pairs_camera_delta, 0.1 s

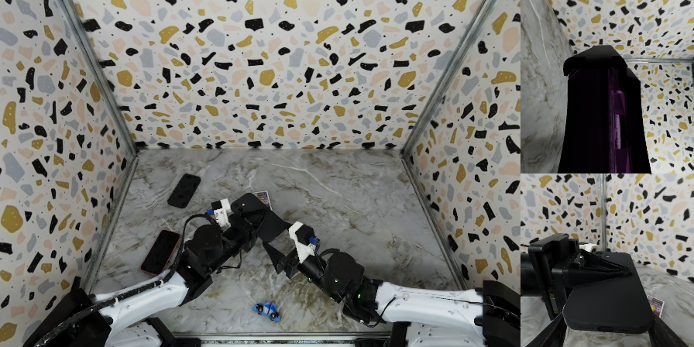R 43 156 723, -71 -53 46, 71 -53 47, 73. L 7 107 757, 71 -52 48, 1 -67 -74, 9. Camera 889, 1 -65 -76

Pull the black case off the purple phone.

R: position x=+0 y=+0 z=+0 rotation rx=-0.2 ry=+0.0 rz=+0.1 grip=-11 | L: position x=+1 y=+2 z=+2 rotation rx=+0.5 ry=-0.7 rz=+0.6 grip=-9
